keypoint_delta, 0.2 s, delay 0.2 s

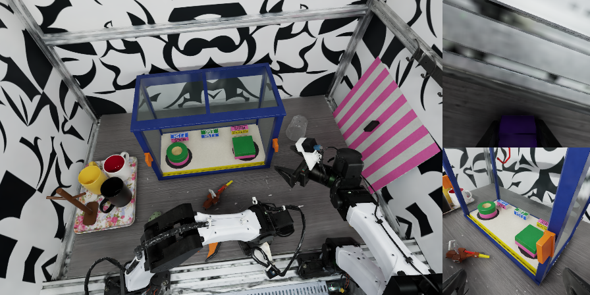R 188 669 402, -75 26 61, 63 1 78, 95. L 83 874 187, 0 100 1, -91 0 -42, 34. Camera 889, -2 83 56, 100 3 0

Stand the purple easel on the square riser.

R500500500497500496503500504 L500488498530501515467501486
